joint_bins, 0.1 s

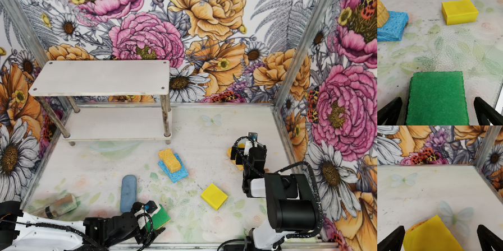R joints -2 90 22 48 4 0, 396 -332 102, 94 -11 -33, -10 -99 4, 94. L joints -75 69 9 22 -16 -12, 117 40 41, 46 -66 -59, -82 -57 0, 94. Camera -139 -68 880, 64 -2 -77, -1 -100 1

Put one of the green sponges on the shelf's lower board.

128 128 128 128 128 128 255 128 128 128 128 128 128 255
